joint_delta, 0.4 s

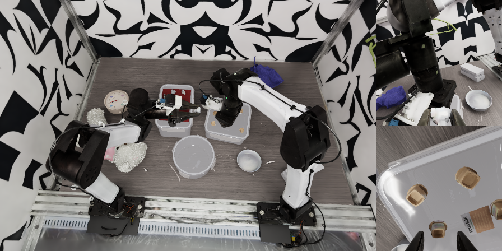R joints 34 114 98 -73 1 -27, 319 -90 105, 2 0 -100, 87 -49 1, 32. L joints -20 93 39 61 67 10, 285 29 232, 3 -100 4, -97 -3 -25, 20. Camera -99 29 843, 47 3 -88, 5 -100 -1

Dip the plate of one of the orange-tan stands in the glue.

R500509495502497500501 L500500500500500500480
